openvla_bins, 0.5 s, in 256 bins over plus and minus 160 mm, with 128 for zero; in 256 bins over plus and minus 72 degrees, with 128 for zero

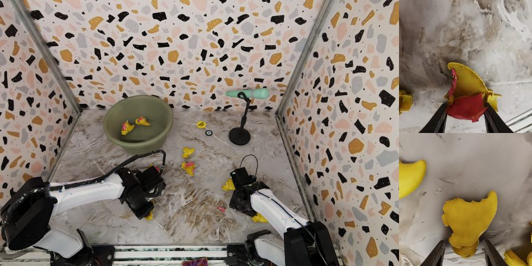R 176 306 878, 6 48 87, 91 33 -25, 48. L -223 303 830, -2 64 77, 70 56 -44, 44. Camera 876, 3 -65 -76

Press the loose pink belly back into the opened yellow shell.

128 128 128 128 128 128 134 129 128 128 128 128 128 0
